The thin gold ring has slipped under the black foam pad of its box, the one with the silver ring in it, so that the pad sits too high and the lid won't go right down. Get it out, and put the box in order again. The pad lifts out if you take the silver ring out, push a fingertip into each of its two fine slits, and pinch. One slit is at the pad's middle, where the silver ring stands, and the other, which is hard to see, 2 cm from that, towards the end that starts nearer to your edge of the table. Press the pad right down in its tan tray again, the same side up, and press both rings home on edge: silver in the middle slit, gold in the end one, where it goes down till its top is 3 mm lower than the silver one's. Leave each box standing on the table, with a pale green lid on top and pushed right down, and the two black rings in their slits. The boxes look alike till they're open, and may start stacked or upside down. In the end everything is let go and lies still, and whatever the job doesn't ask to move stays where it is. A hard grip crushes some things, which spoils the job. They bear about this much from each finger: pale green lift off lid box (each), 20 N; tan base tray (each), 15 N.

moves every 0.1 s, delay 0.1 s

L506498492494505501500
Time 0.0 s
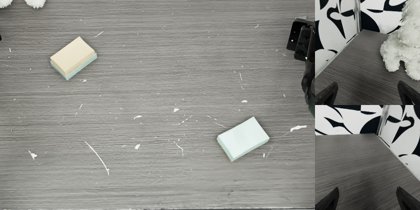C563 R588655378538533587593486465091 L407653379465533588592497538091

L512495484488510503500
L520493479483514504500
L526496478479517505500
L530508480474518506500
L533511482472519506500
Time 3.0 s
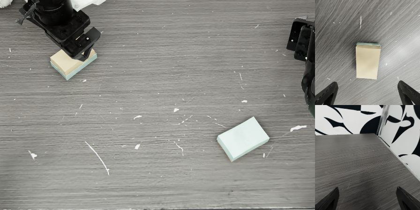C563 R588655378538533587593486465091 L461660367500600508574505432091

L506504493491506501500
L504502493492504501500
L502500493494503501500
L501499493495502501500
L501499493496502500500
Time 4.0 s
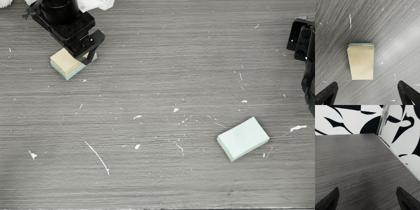C563 R588655378538533587593486465091 L463661366499600499570500428091

hold
hold
hold
L498505504501500500481
L497510508501500500481
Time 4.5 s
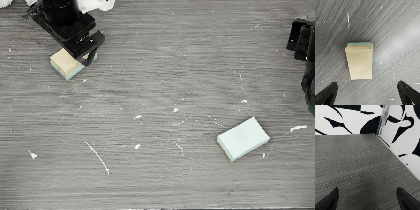C563 R588655378538533587593486465091 L463661365499600499570500428086

L495515511501500500490
L495518512
L495520511
L496520508
L497520505
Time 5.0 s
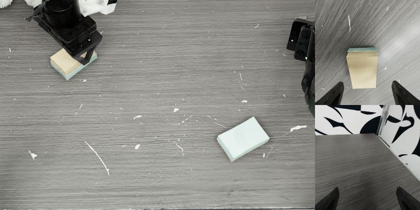C563 R588655378538533587593486465091 L463666368499600498569499427072

L496517502
L496515501
L496514501
L496515501
L496515500
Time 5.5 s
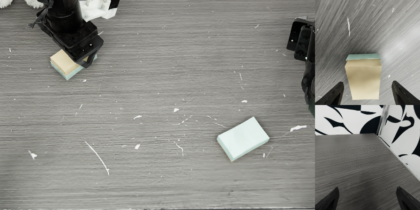C563 R588655378538533587593486465091 L463670369500600499569500427072

L496516500
L496515500
L496512500
L495509499
L495507499
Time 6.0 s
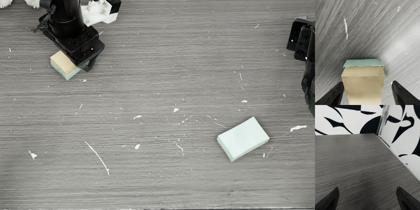C563 R588655378538533587593486465091 L463674369500600500569500427072

L495506499
L495505499
L495505498
L496504499
L497503499
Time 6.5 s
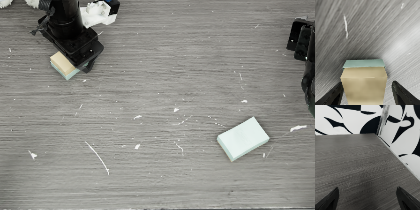C563 R588655378538533587593486465091 L462675369499600499569500428072

L499501501
hold
hold
hold
L500500500500500500495
L500500500500500500495
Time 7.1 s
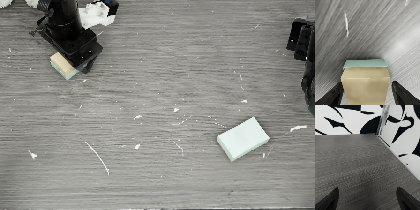C563 R588655378538533587593486465091 L462675369499600500569500428072

L500500500500500500494
L500500500500500500494
L500500500500500500494
L500500500500500500494
L500500500500500500494
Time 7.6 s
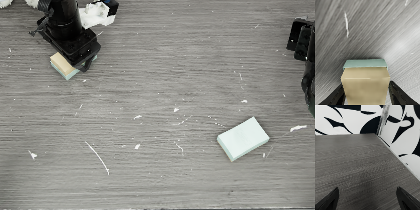C563 R588655378538533587593486465091 L462675369500600500569500428062

L500500500500500500494
L500500500500500500494
L500500500500500500494
L500500500500500500494
L500500500500500500495
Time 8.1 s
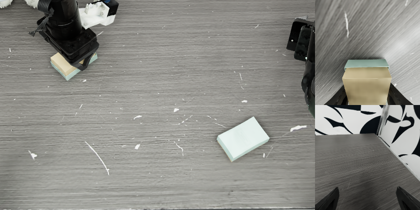C563 R588655378538533587593486465091 L462675369500600500569500428051

hold
hold
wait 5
R494492497497496506500 L500488500
R488484494494492512500 L500476499
R481477491493488517500 L500464500
